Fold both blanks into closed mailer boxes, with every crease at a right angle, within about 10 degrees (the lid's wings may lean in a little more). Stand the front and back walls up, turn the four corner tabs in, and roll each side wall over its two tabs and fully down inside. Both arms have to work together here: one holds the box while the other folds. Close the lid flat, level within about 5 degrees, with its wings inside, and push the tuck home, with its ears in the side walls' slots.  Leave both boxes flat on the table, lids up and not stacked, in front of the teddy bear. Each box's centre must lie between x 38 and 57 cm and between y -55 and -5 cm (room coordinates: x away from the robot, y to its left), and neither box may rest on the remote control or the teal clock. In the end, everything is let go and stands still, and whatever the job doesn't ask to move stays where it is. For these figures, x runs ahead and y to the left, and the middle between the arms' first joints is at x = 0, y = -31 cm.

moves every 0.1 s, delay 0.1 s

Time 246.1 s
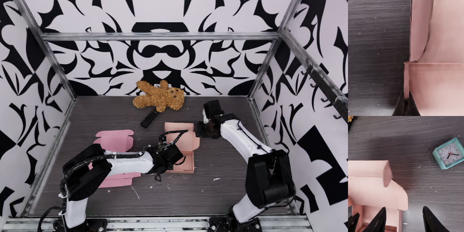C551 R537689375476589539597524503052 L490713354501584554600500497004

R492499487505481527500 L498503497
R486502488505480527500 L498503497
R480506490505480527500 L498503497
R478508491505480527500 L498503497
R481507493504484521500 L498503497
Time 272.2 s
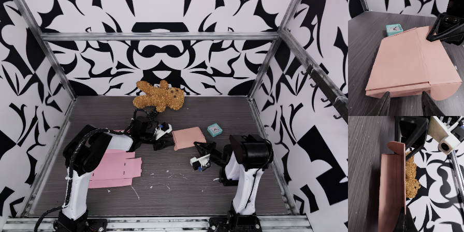C551 R528700371426515566495402518001 L502705377590541517520498402045

R500509497473501495499 L497494498501502498500
R500520495467501495499 L496493497501502497500
R499527492464501495499 L495491496501502496500
R499528488462501495499 L497490495501503497500
R498526486462501495499 L498490497501502497500
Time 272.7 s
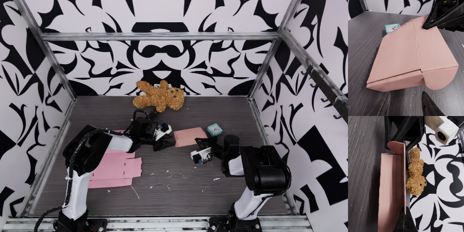C551 R530698373430533563491408538001 L502706376590540517519498402045

R498524485462501495499 L499488499501502497500
R497522482463500495499 L498488500501502497500
R497520480463500495499 L498489499501502497500
R496518479463500495499 L498489499501502497500
R496515478464500496499 L498489499
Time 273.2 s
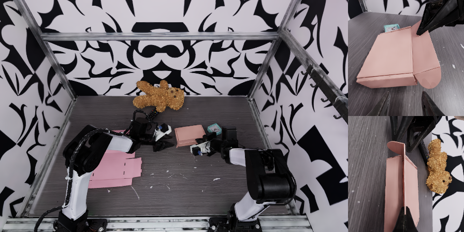C551 R531701375434555551488425565001 L502706376590539517519499402045

R496516477464500496499 L498490499
R497518475469499497499 L498490499
R496517473475499498499 L498491499
R496513473481499499499 L498491499
R495508477486498500500 L498491500
